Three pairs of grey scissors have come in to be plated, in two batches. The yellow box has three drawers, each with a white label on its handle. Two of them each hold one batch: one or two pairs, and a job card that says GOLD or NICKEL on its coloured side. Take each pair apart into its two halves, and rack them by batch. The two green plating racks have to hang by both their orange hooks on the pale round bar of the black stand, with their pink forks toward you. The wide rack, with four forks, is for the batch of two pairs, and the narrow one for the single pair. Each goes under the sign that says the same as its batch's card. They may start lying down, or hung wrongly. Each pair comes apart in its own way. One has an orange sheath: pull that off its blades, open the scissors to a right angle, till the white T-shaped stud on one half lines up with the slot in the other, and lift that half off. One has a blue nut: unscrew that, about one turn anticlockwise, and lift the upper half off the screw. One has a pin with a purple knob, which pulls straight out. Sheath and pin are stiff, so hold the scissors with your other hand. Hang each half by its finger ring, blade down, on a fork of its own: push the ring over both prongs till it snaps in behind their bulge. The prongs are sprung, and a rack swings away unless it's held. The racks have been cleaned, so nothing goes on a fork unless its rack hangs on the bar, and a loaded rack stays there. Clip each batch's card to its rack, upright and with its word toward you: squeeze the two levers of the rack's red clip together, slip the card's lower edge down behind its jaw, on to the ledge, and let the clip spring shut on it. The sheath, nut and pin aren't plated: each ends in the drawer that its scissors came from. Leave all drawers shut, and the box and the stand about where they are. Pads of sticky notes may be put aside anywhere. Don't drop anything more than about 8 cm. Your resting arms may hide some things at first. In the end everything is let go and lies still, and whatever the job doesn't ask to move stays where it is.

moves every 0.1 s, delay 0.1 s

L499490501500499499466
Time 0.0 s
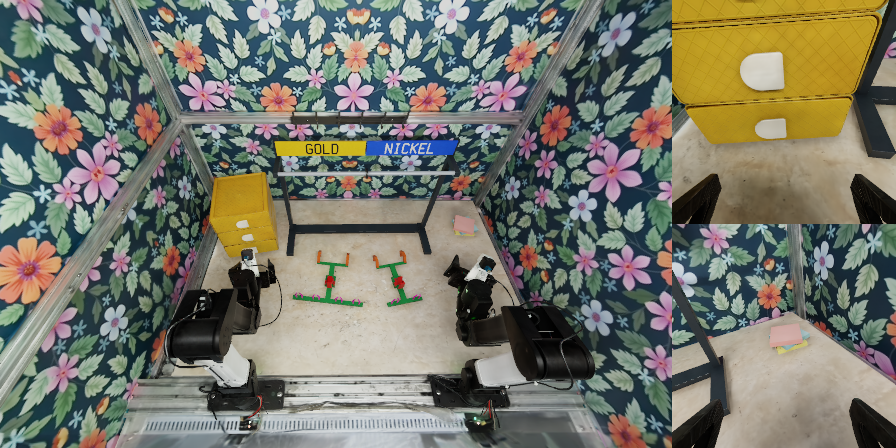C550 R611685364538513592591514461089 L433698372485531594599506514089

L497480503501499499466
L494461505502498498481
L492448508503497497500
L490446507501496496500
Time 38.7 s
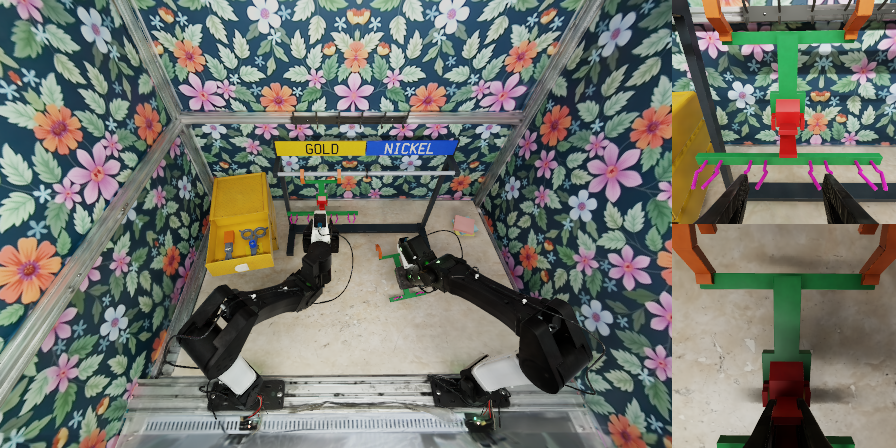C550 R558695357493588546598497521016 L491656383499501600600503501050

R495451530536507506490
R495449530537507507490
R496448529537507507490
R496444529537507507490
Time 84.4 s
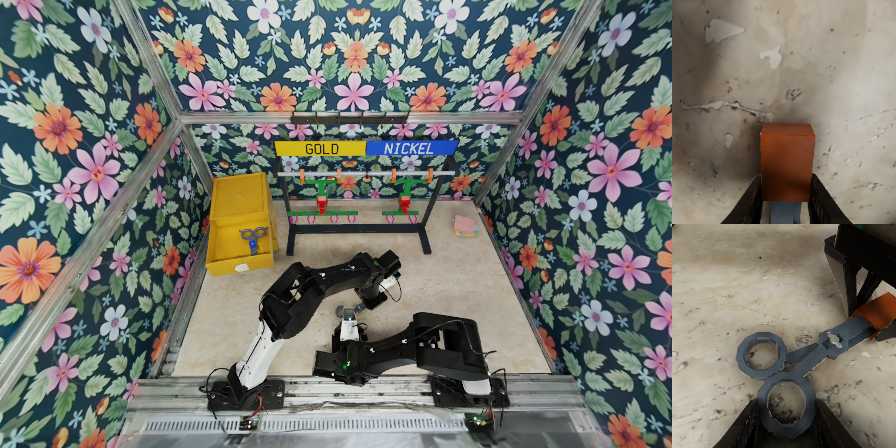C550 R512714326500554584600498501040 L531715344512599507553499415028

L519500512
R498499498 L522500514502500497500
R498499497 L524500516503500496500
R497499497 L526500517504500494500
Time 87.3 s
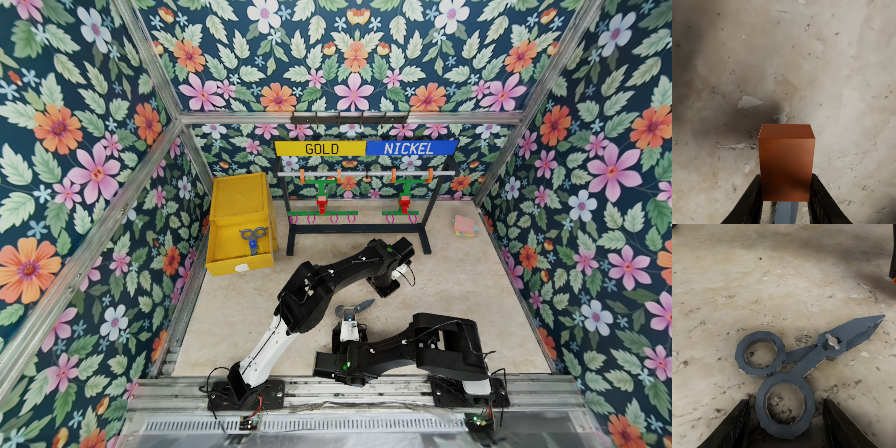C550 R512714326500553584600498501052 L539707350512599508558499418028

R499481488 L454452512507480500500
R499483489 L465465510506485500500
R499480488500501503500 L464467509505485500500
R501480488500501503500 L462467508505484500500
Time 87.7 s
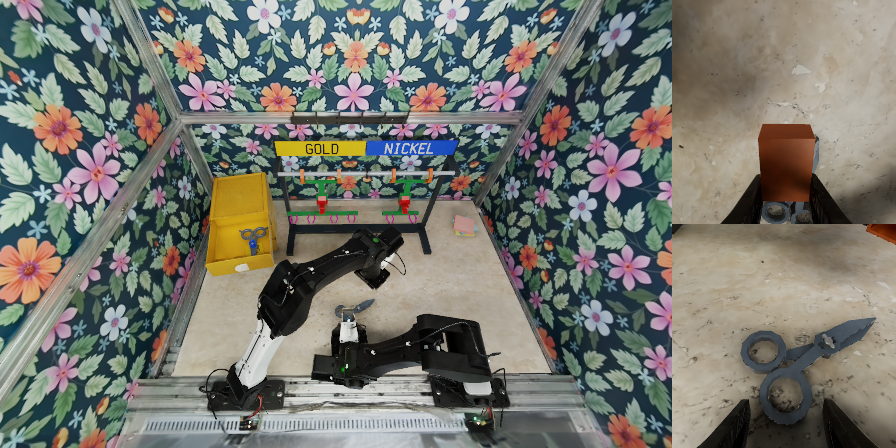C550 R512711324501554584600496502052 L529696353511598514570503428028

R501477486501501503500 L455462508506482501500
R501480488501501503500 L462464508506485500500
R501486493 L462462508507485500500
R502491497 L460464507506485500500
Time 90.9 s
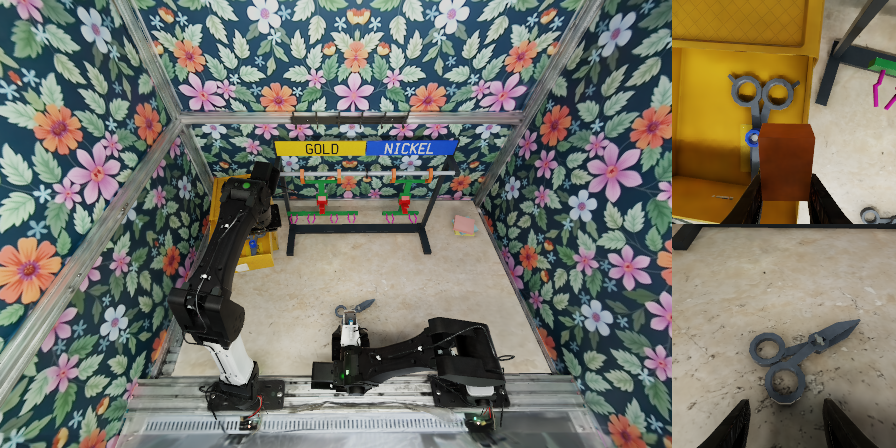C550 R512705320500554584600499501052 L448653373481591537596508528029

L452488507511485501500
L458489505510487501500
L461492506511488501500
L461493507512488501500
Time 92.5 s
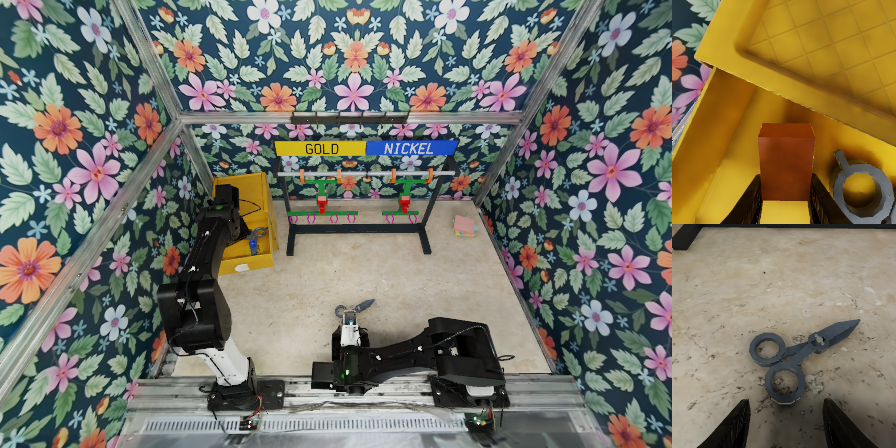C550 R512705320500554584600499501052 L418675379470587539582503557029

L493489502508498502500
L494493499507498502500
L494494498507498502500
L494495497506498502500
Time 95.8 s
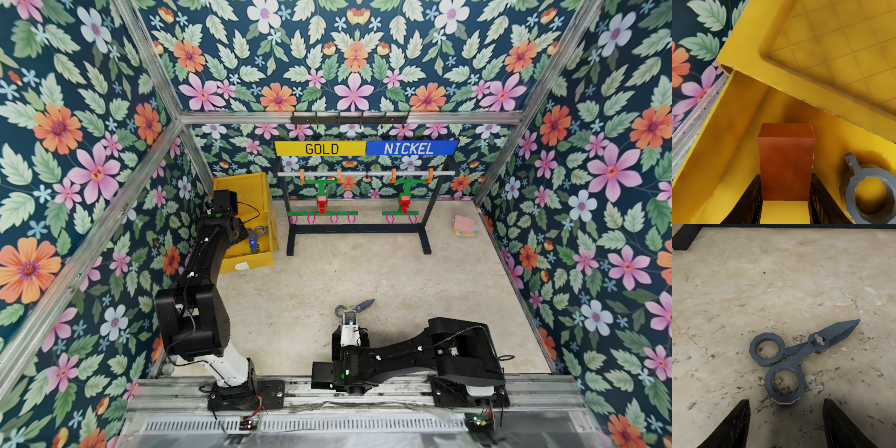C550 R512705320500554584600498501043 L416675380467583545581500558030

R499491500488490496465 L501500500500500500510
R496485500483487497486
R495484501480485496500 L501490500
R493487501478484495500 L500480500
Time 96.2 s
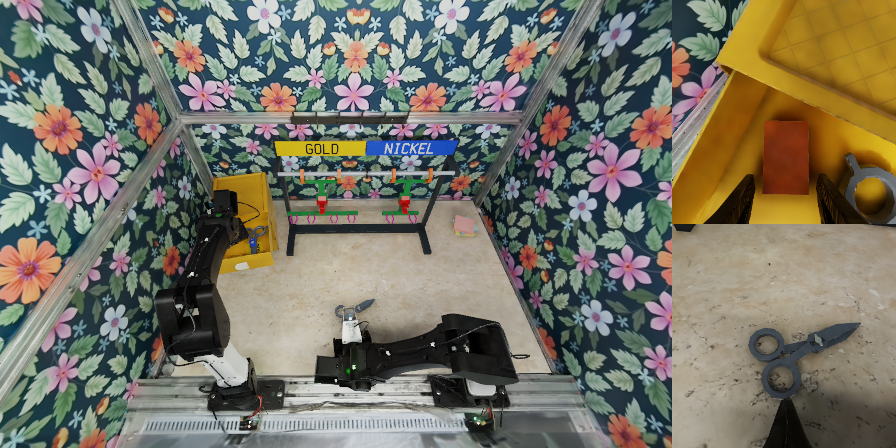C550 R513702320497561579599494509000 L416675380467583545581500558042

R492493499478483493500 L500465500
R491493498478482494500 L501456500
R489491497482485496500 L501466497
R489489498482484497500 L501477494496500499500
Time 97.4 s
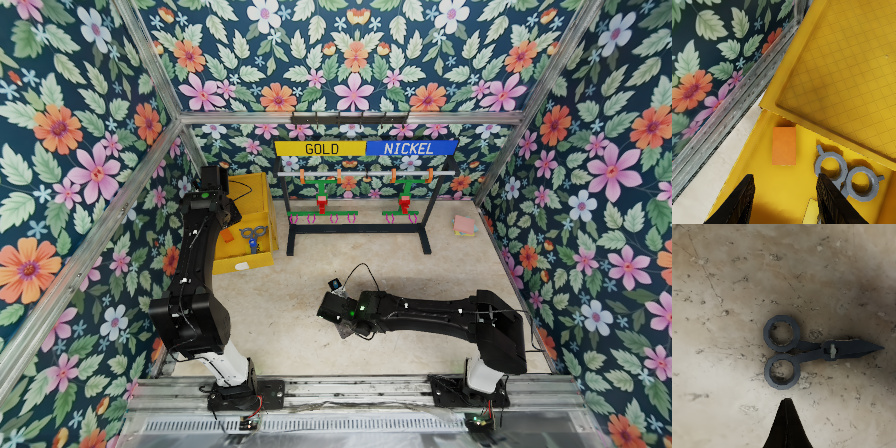C550 R512699326492592537587489548000 L416655380467582547581499558042

R497509495478482494500 L500503501
R497507495480484495500
R497505495482486497500
R495502495486489499500
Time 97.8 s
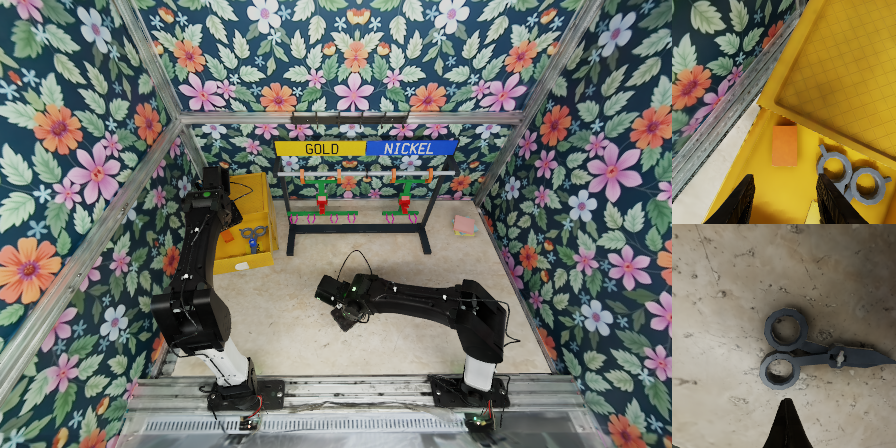C550 R512703327497598519578491562000 L416656380467583545581500559042

R496501495487490500500
R497501496487491499500
R496501497488492500500
R495500497491495501500
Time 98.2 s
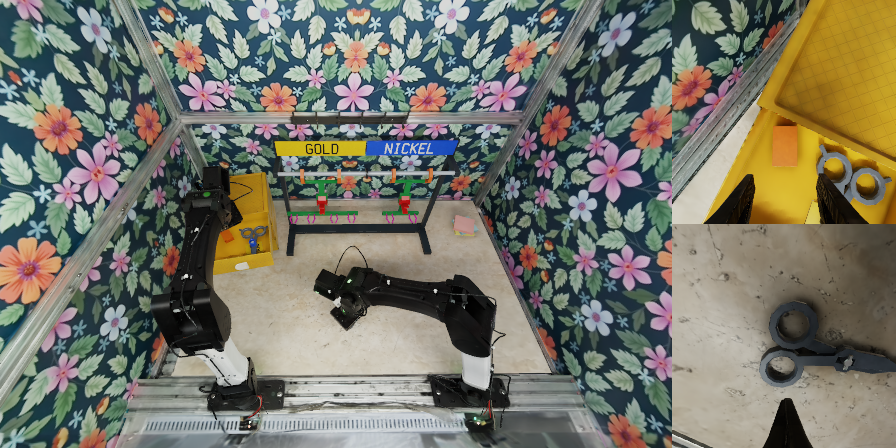C550 R513705327500600509572494569000 L416656380467583545581500559042

R495498496493497502500
R494496497495498503500
R493495498496499504500
R493496498496499504500
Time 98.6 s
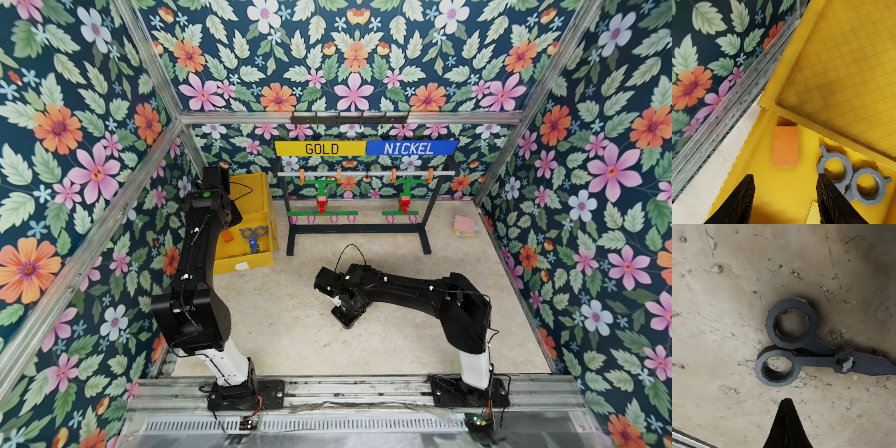C550 R514706327502600505570495571000 L416656380467583545581501559042

R493496498496499504500
R493496499497499503500
R495497499498500502500
hold
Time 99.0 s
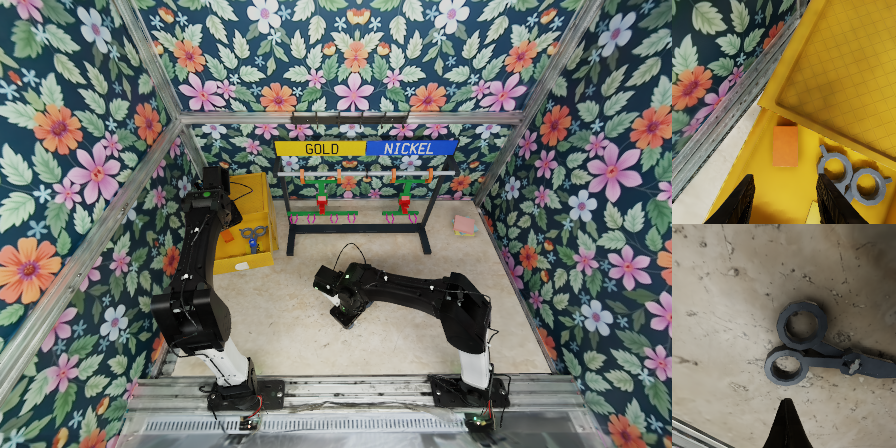C550 R512704326499600503570498572000 L416656380467583545581501559042

hold
hold
hold
hold
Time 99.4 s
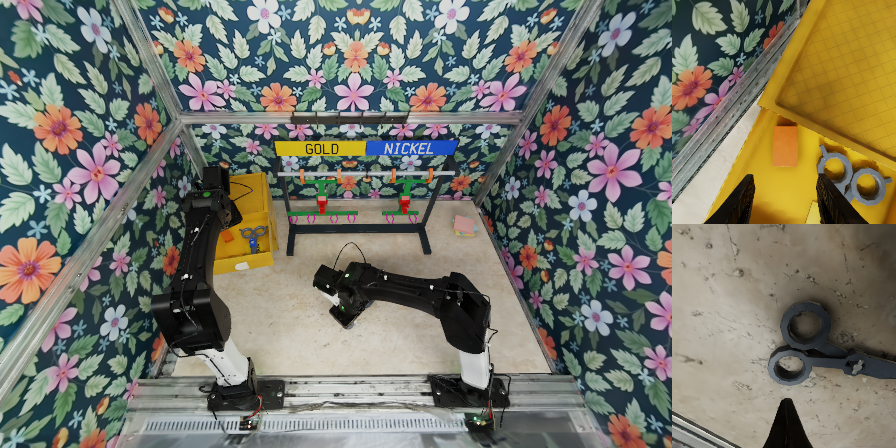C550 R511704326499600502570500572000 L416656380467583545581501559042

hold
R500509502
R500516504
R499519504
R500520503
R500518502
R500516501
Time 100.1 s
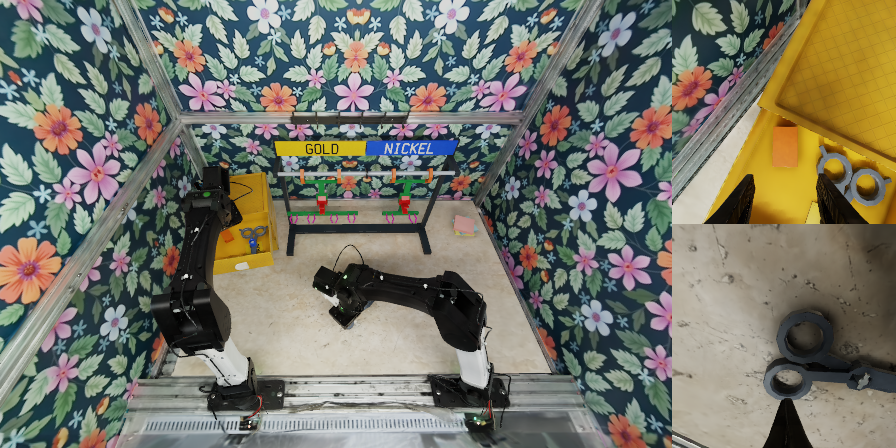C550 R511709327499600501570500571000 L416656380467583545581501559042

R501513501
R501512500
R501512500
R502514500
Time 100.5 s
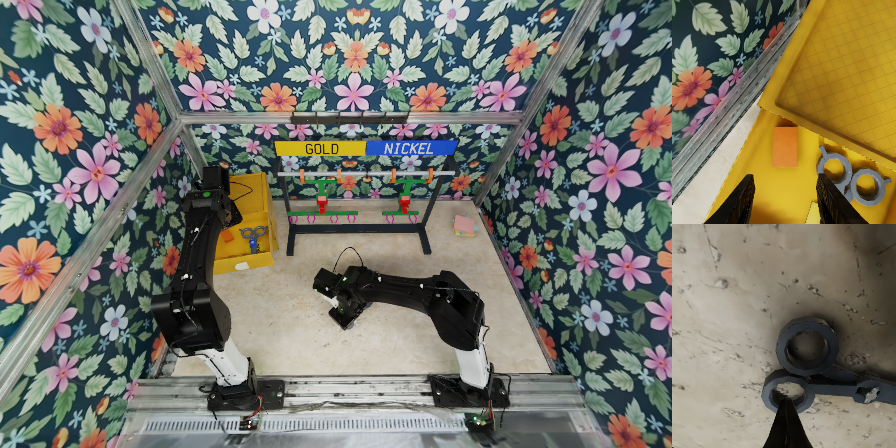C550 R511711327499600502570500571000 L416656380467583545581500559042

R502514500
R502511499
R502508500
R502506499
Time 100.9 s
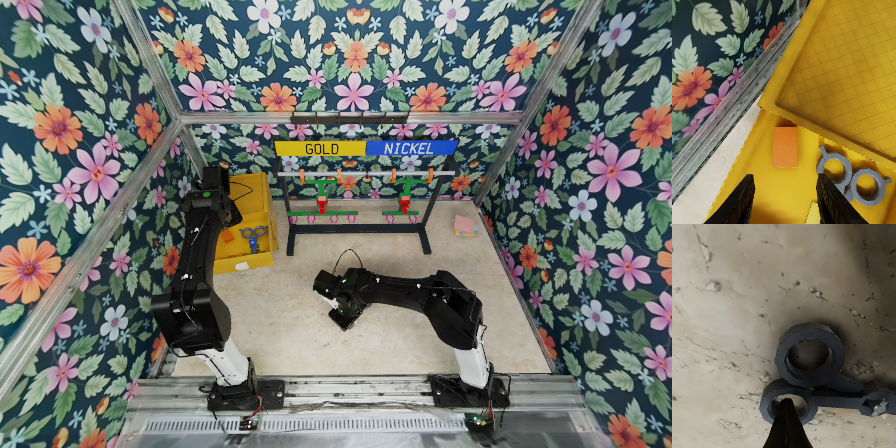C550 R511714327499600502570500571000 L416656380467583545581500559042

R503505499
R503505499
R503505499
R503504499
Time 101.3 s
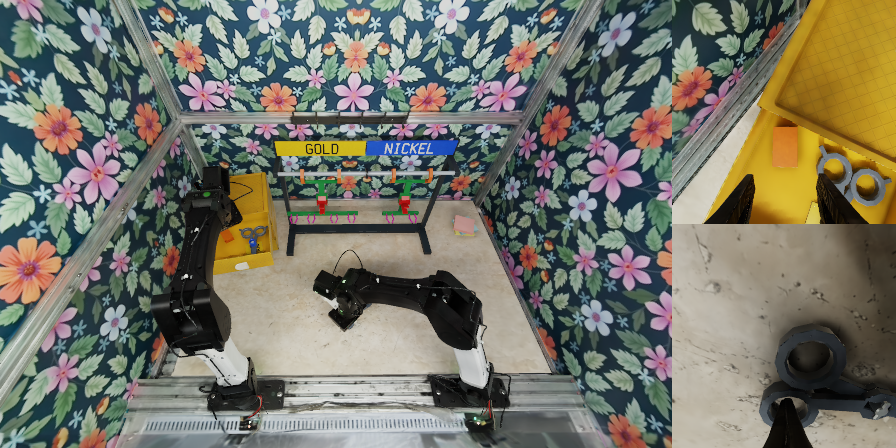C550 R511714327499600502570500571000 L416656380467583545581500559042

R501502500
hold
hold
hold
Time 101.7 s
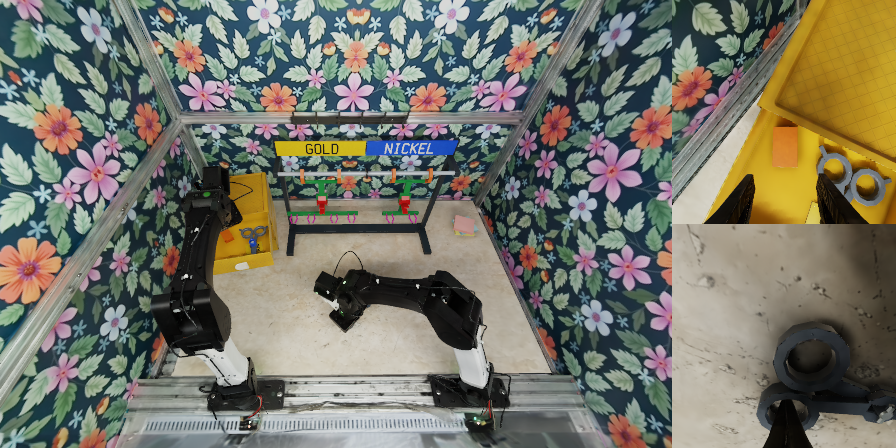C550 R511715327499600501570500571000 L416656380467583545581500559042

R506499496
R512499492
R518498490
R521495491
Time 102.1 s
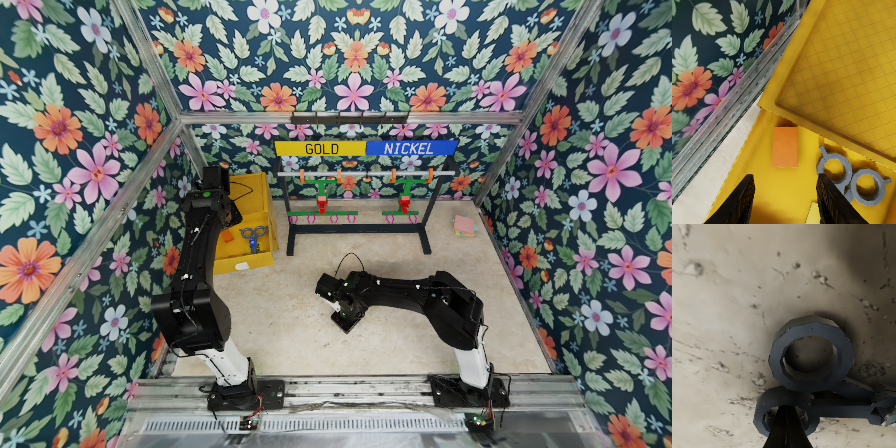C550 R513717326499600501570500572000 L416656380467583545581500559042

R522495493
R522494496
R522494500
R522494502
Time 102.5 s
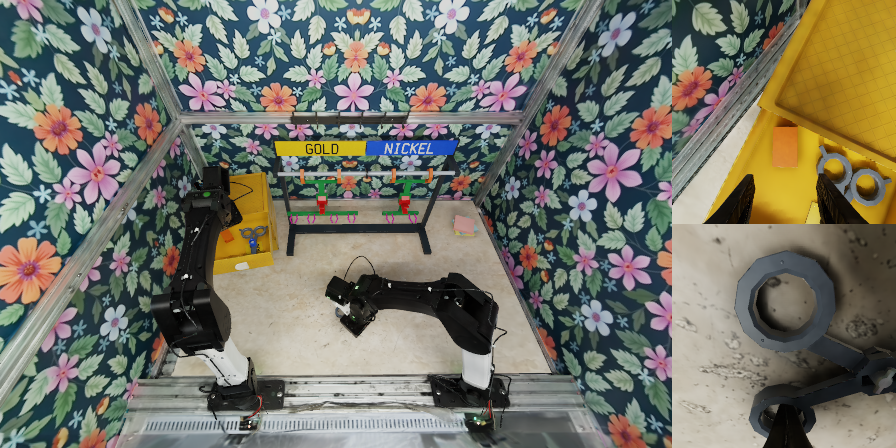C550 R520717324500600501570500571000 L416656380467583545581500559042

R521494506
R520494508
R518494510
R515494510
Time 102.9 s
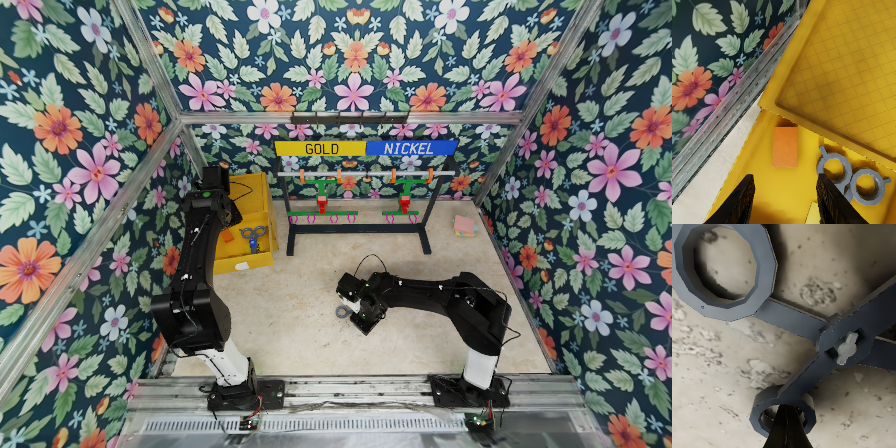C550 R527717325500600500571500571000 L416656380467583545581500559042

R511494509
R507494506
R505493506
R505493507
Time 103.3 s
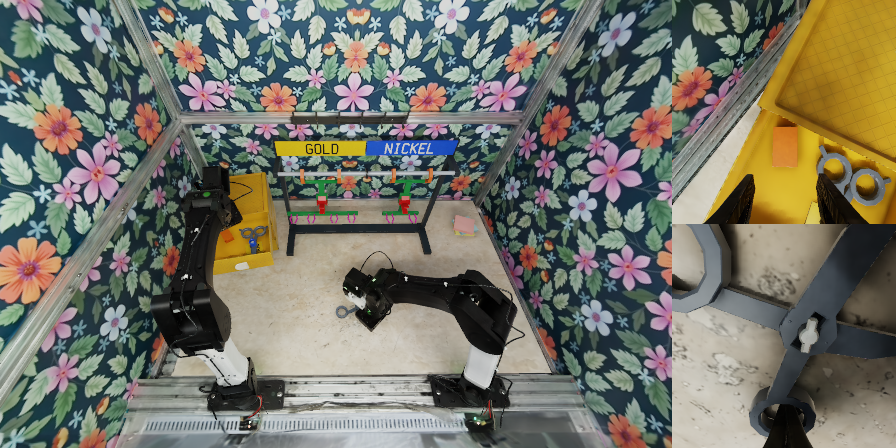C550 R531717328500600500570500571000 L416656380467583545581500559042

R506493508
R506493509
R506493508
R504494505
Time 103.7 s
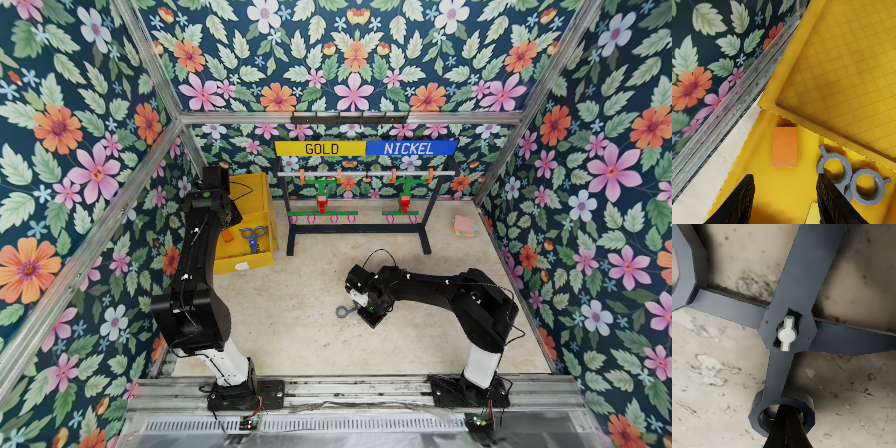C550 R532717330499600500570501571000 L416656380467583545581500559042

R502493503
R500493502
R500493501
R500493501
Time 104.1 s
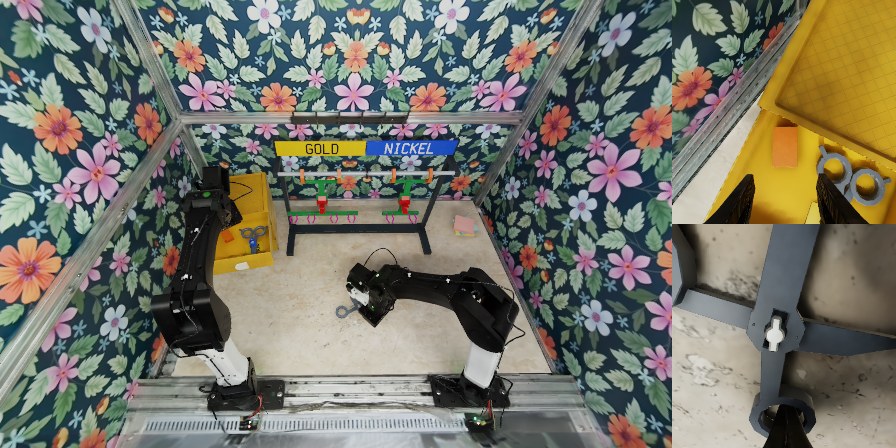C550 R533717331499600500570501571000 L416656380467583545581500559042

R500493501
R500494501
R501495501
R501498501
hold
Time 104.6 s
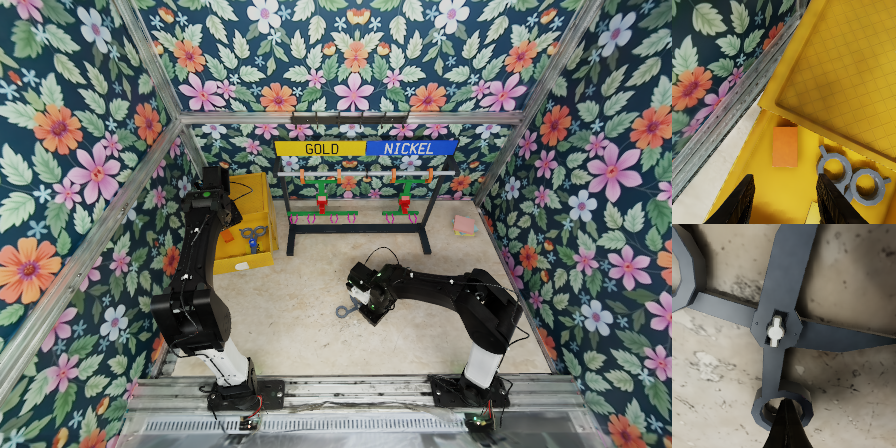C550 R533715331498600501570500571000 L416656380467583545581500559042

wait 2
R502500502
R503500505
R504500508
R502500507
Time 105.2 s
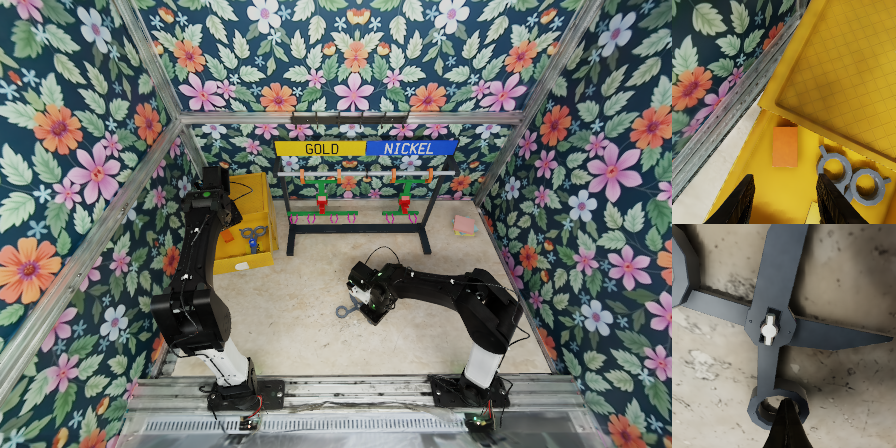C550 R534715332499600501570500571000 L416656380467583545581500559042

R500500505
R498500504
R497500503
R497500503
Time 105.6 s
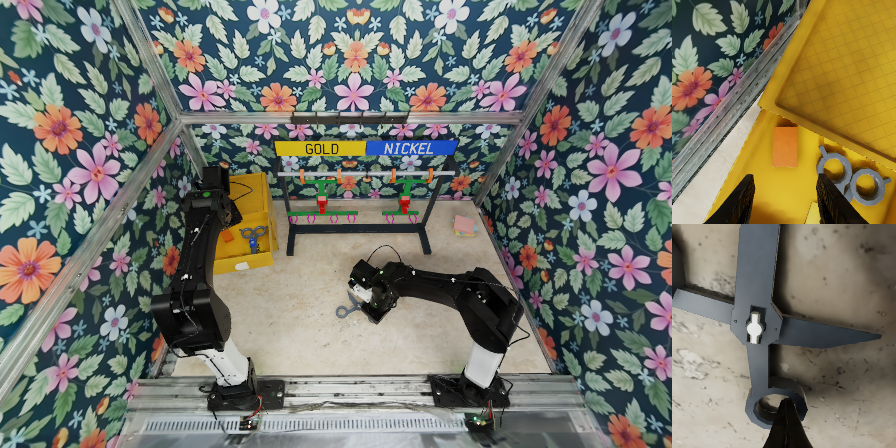C550 R535715333499600501570500571000 L416656380467583545581500559042

R497500503
R497500503
R497500503
R498501502
R499502501
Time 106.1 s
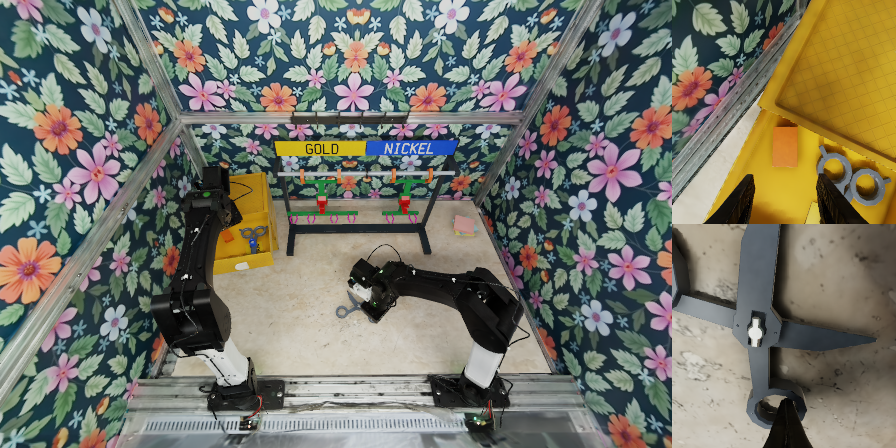C550 R534714333498600502570500571000 L416656380467583545581500559042

R500503500
R500503500
R500502500
hold
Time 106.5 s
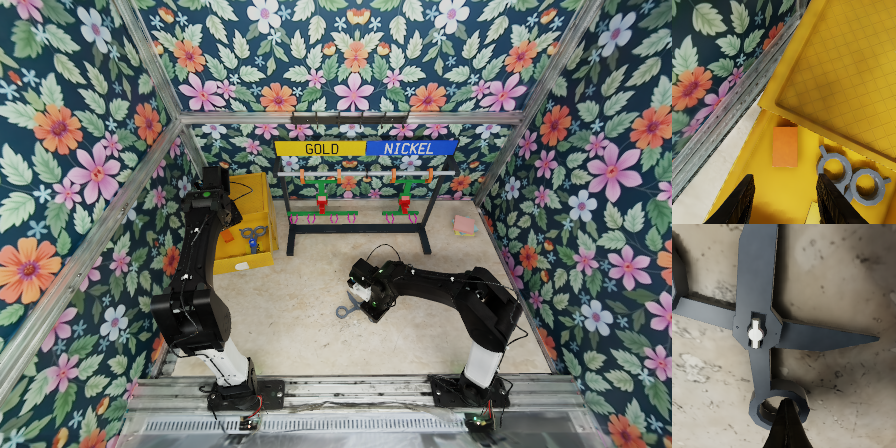C550 R534715333499600501570500572000 L416656380467583545581500559042

hold
hold
R499485499 L512498499502503500500
R498470498500499501500 L525496498504506501500
R500468495500493499540 L537493497506509502500
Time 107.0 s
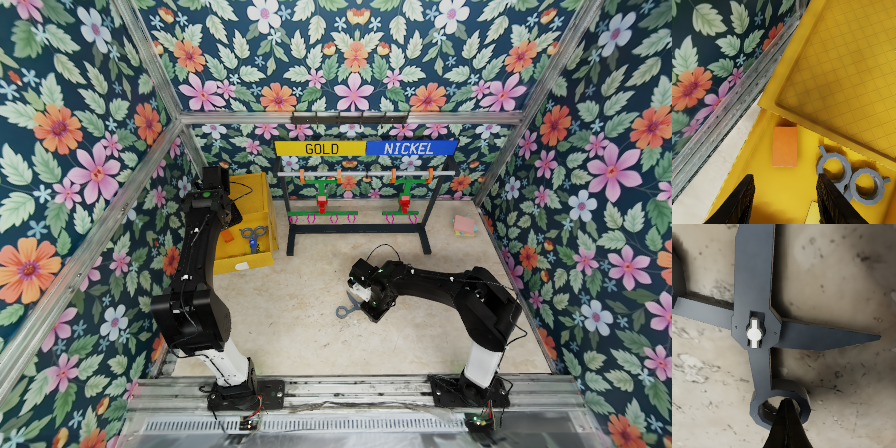C550 R534714333499600501570500571000 L417656380467582546582500558042

R504470491500488497540 L544491497507511503500
R509477487499485495539 L541491498508510503500
R509481486498483493514 L539493499508509503500
R507482487499481493507 L538493499508509503500
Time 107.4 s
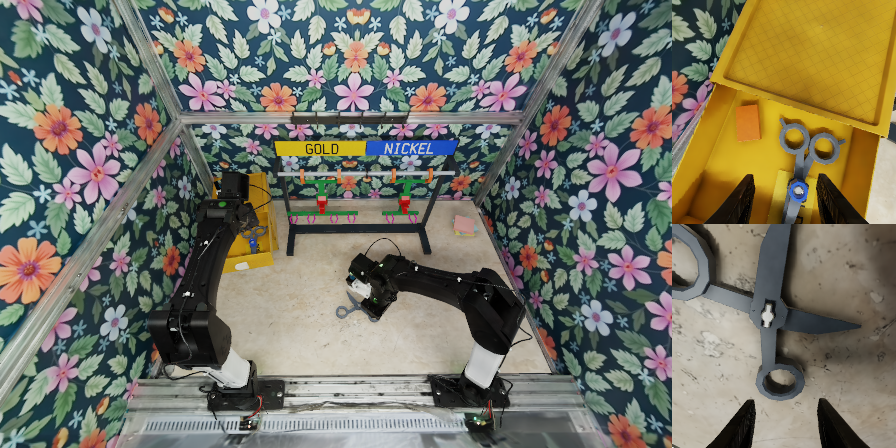C550 R534708333501600500563499577048 L432653378472578556589499546042

R506482488499481493500 L538493500508508503500
R506485489499481492500 L539492500509508503500
R506487490499481492500 L540492500509508503500
R505489491498481492500 L539493500509508503500
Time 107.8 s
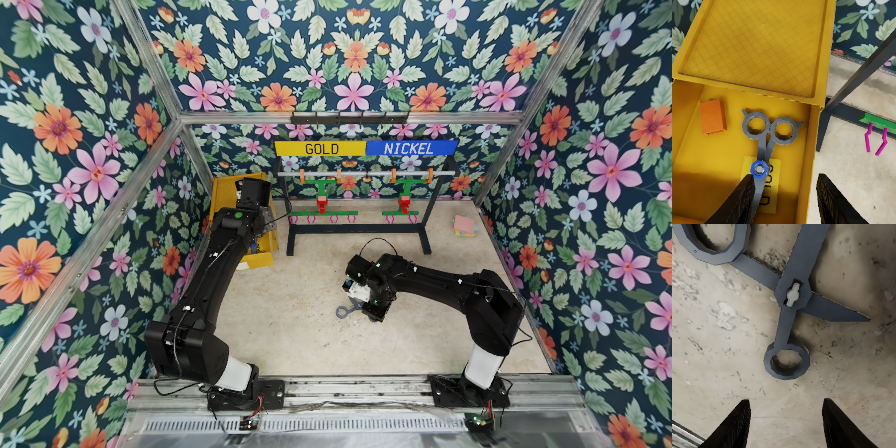C550 R535705331507600500549496587051 L446650377478573565594498534042

R505492491498481491500 L539493502509508503500
R505495492497481490500 L539493503510507503500
R505497493497482490500 L539494504510507503500
R504499495496482489500 L540496506510507503500
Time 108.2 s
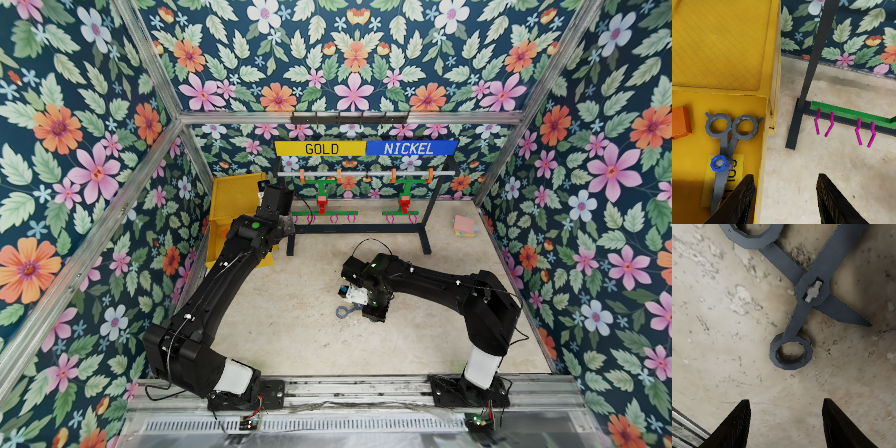C550 R535703330512599501535495594051 L458648376483567572597498524042

R503499497496481489500 L540496508511507503500
R503500497496481489500 L539497509511507502500
R503501498496482489500 L539501512510507502500
R504502499496483489500 L536504514509506503500
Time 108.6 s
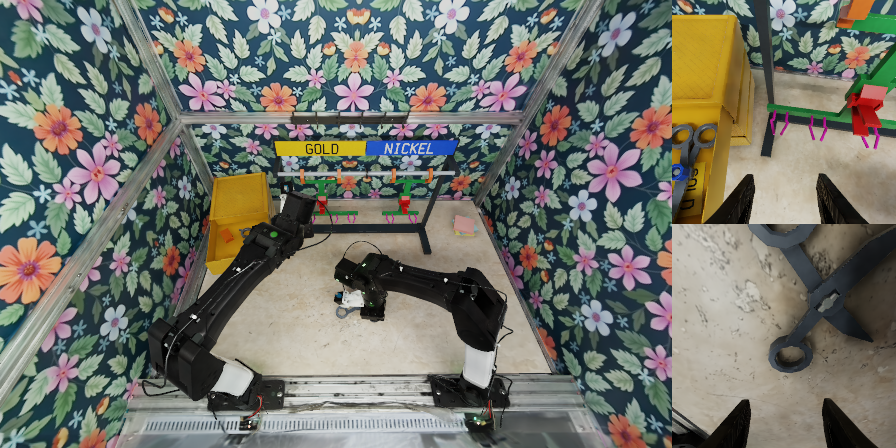C550 R534704330521598501516495599051 L474646376491559581599498512042

R503502500497485490500 L533507516508505503500
R504502500497487491500 L528511516506504504500
R505500498497490493500 L520511513504503503500
R504499498497491494500 L517510512503502503500
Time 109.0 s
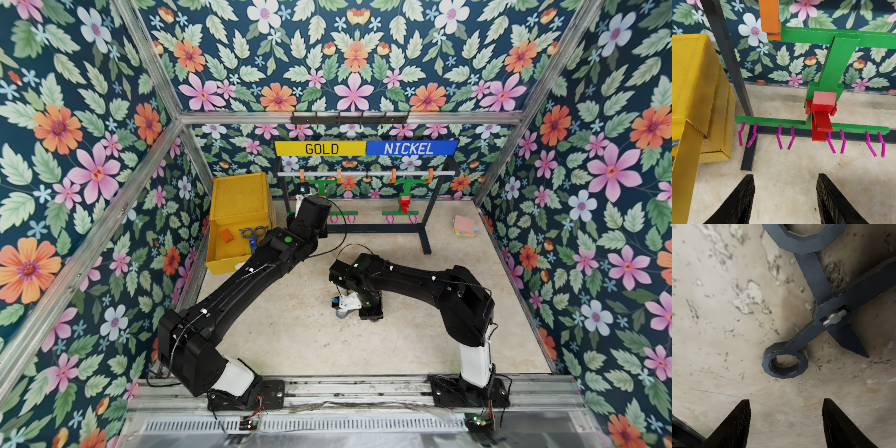C550 R533705332526596502504497600051 L483646378496552585600498506042

R504499498497492494500 L515510511503502502500
R504500498497493494500 L515512510502502503500
R504501498497494494500 L514514509501502503500
R505500497498494494500 L513514509501502503500
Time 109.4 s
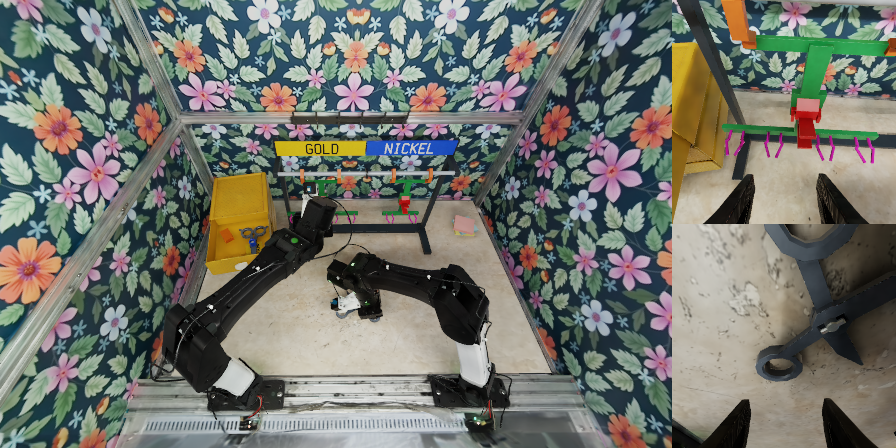C550 R532706333529596503497498600051 L487646380497548587600498504042

R505500497498495494500 L513514509501502503500
R505499497498495494500 L513515508501502503500
R504499496498495495500 L511514507500502503500
R504498495498496496500 L508514506
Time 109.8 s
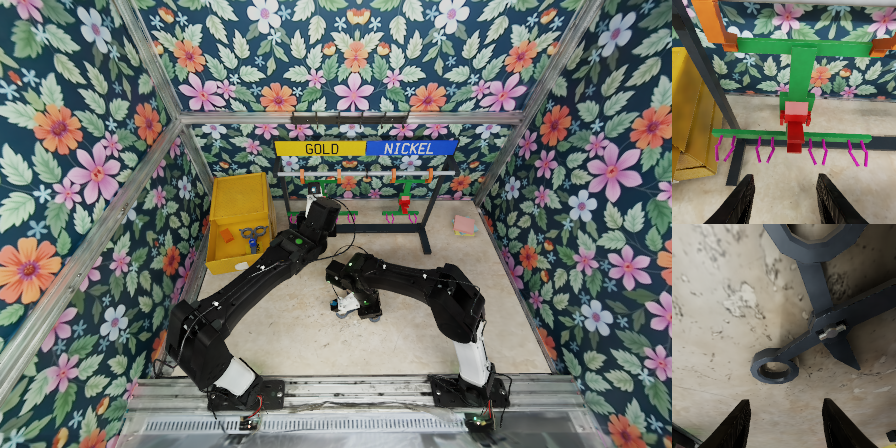C550 R532707334531595504493499600051 L490646382499546589600498502042

R504497494498497496500 L506513506
R504497494498498496500 L505513505
R504497494498498496500 L505513505
R504498495498499497500 L505513504498500502500
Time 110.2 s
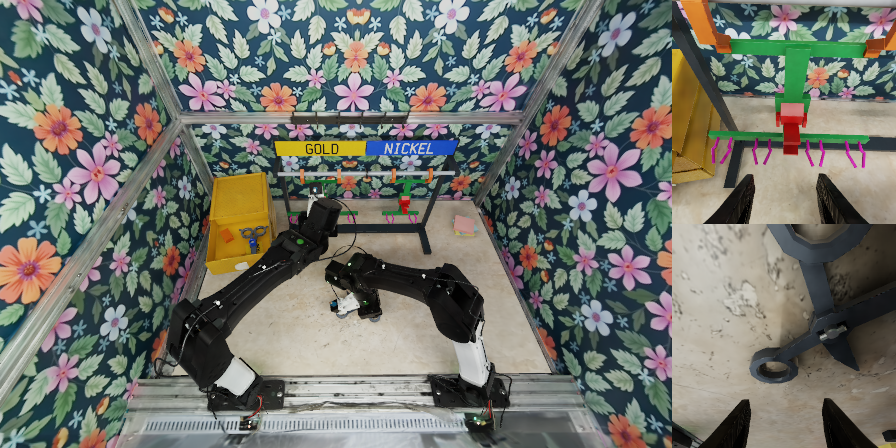C550 R532707334532595504491499600051 L490646382499546589600499502042

R504499496 L504512503
R503500498 L502508501
L501502500
hold
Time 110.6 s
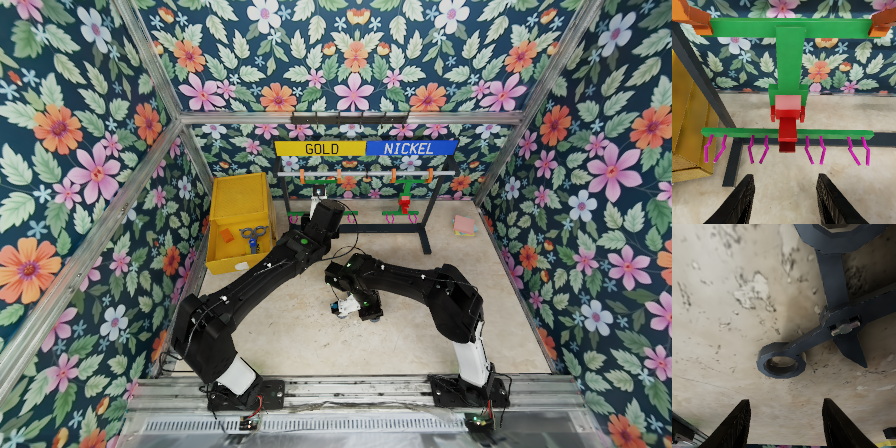C550 R533707333534594503490501600051 L491650383499548588600501501042

hold
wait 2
R499511499500502500500 L501504511501500499500
R498519497 L501508520502500499500
R498520497500503500500 L501509520
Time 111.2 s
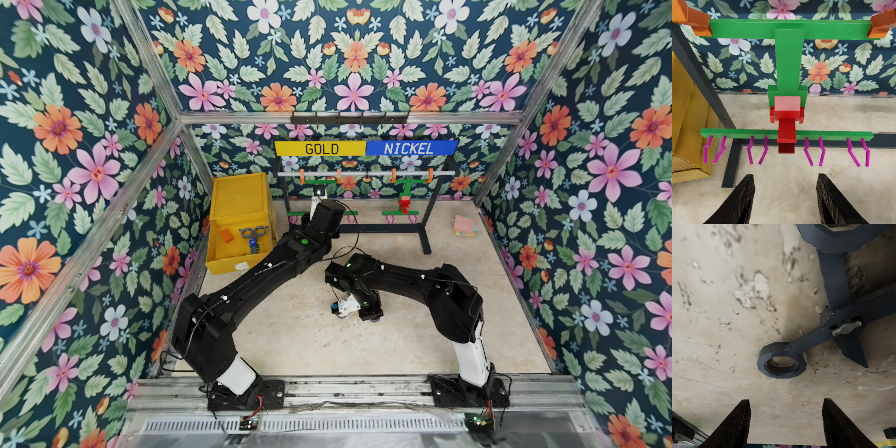C550 R533707333535594502490501600051 L492650384499547588600500501042

R498522497501503500500 L500508521
R497520499501503502500 L500504519502502498500
R497519500501503502500 L500503519502502498500
R497516500501503502500 L501501515502502498500
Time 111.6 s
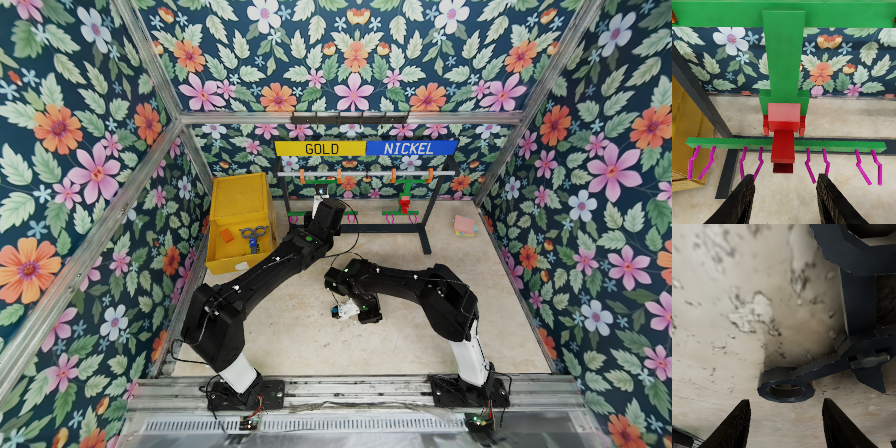C550 R534713332536593502490502600051 L492654389498546589600501502042

R497511500501503502500 L501500513501502498500
R498507500501503502500 L501499511501502498500
R498505499501503501500 L500499512
R499505499 L501498513
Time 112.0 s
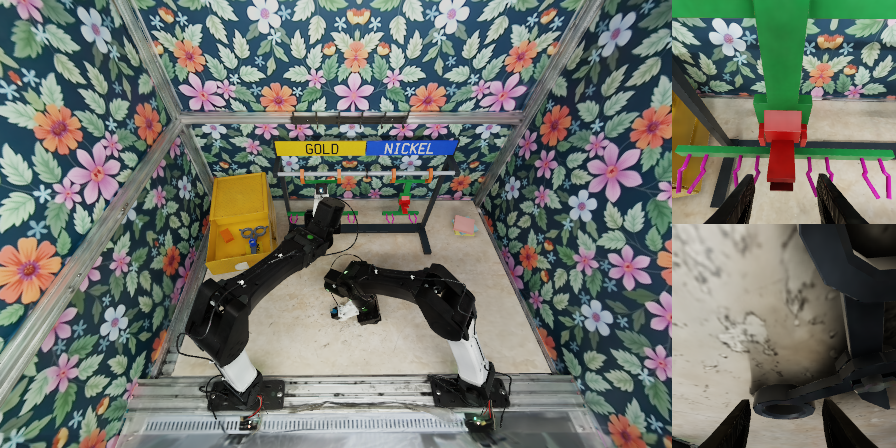C550 R533715332535594502491501600051 L492656392498546589600501502042

R499504499 L501497513
R500503499 L501495512
R499502499 L501493509502502498500
L500492507502501498500
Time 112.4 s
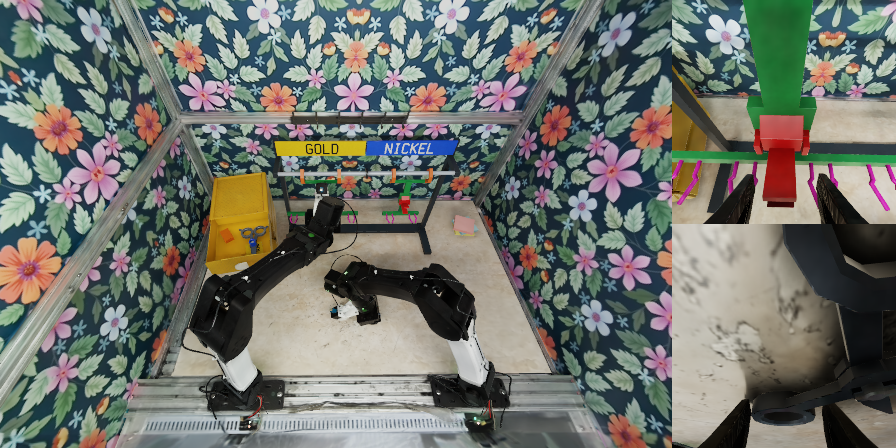C550 R533716332535594502493500600051 L492658395498546589600501502042

L500492506
L500492506
L500493505
L500493505
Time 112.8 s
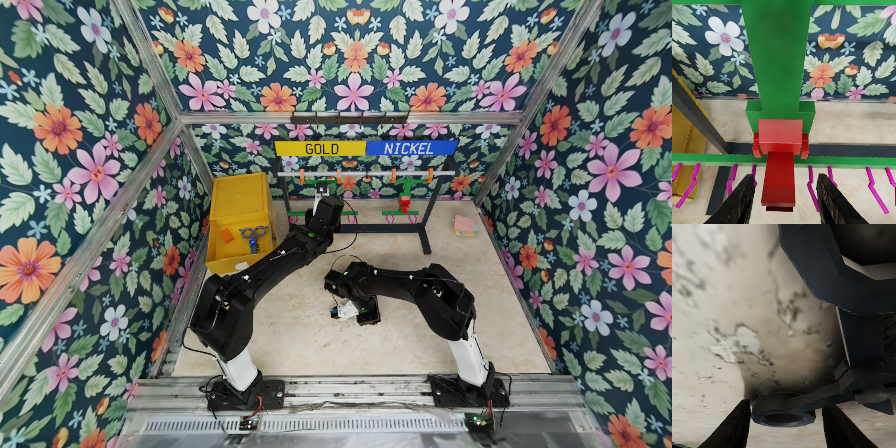C550 R533716332535594502493500600051 L492658395498546589600501502042

L500494504
L500496503
hold
hold
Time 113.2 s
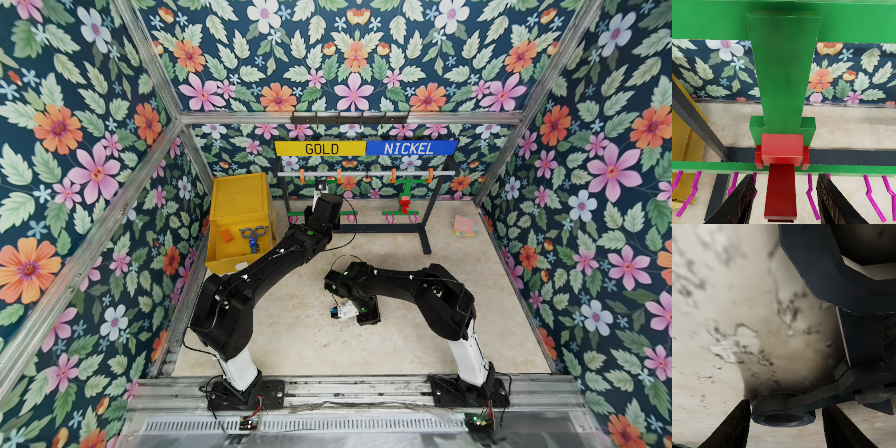C550 R533716332535594502493500600051 L492656396499545589600499501042

hold
R500500499500499500476 L500501500500500500464
R500500500500499500476 L500500500500500500464
R500500500500500501486 L500500500500500500482
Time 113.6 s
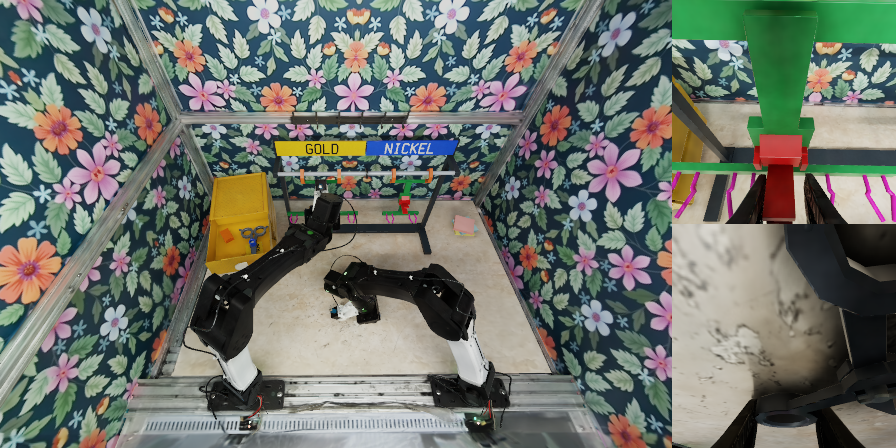C550 R533716332535594502493500600041 L492656396500545589600499501020

R501500500500500501488 L501501499499501500491
R501500500500500501488 L501501499499501500491
R501500500500500500488 L501500499499501500491
L500501499
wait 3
R500495500 L500502500
R501491500 L500504500
R500487500 L500504500
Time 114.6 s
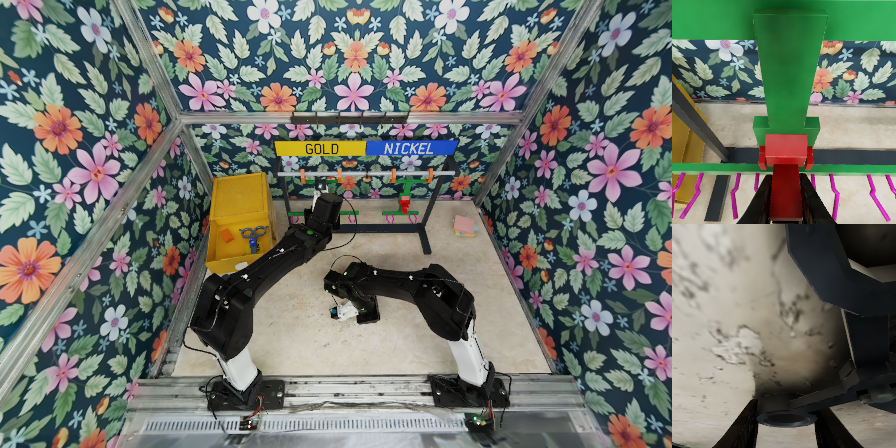C550 R533716332535594502493500600040 L492656396499545589600499501016

R500484500 L500504500
R500483500 L500504500
R500480500 L500504500
R498478502 L500504500
R497476503 L500504500
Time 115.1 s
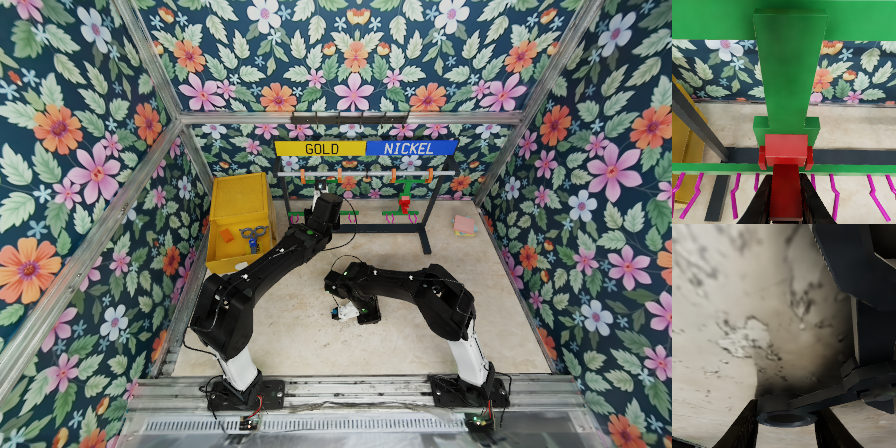C550 R534716332537593501493502600040 L492656396499545589600499501016

R497474503 L500504500
R497476503 L500504499
R497478503502500503490 L500504499
R497481503502500503490 L500504499
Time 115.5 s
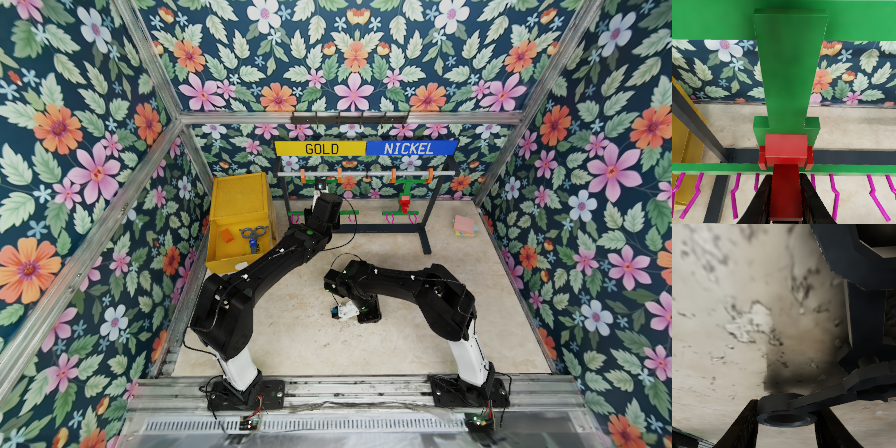C550 R534714331537593501493502600040 L492656397500544590600499501016

R497482503502500503490 L500504499
R497483503 L500504498
R498483503 L500504498
R497485503 L500504498
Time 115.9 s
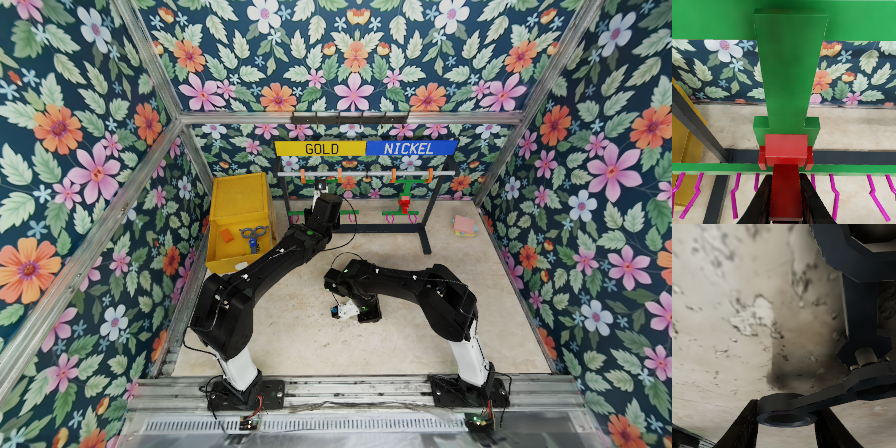C550 R534713331536593501493502600040 L492656397500544590600499501016

R498490503 L500504498
R500496501 L500504498
L500504498
R501502500 L500504498
